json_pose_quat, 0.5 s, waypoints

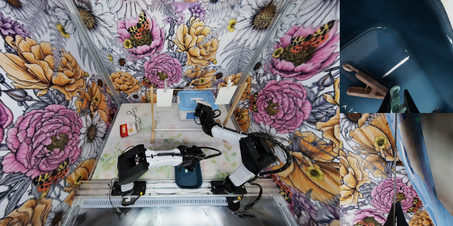R 496 -168 237, 99 -1 -12, -11 37 -92, 2. L 122 -72 37, 6 -26 -96, -57 -80 18, 19. Camera -67 58 795, 65 -1 -76, -1 -100 0
{"right": {"position": [0.496, -0.168, 0.237], "rotation": [0.548, -0.416, 0.622, -0.374], "gripper": 0.002}, "left": {"position": [0.122, -0.072, 0.037], "rotation": [0.118, 0.946, -0.295, 0.069], "gripper": 0.019}}

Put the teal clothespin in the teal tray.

{"right": {"rotation": [0.546, -0.417, 0.624, -0.373], "gripper": 0.054}, "left": {"position": [0.121, -0.070, 0.035], "rotation": [0.115, 0.946, -0.295, 0.067], "gripper": 0.054}}
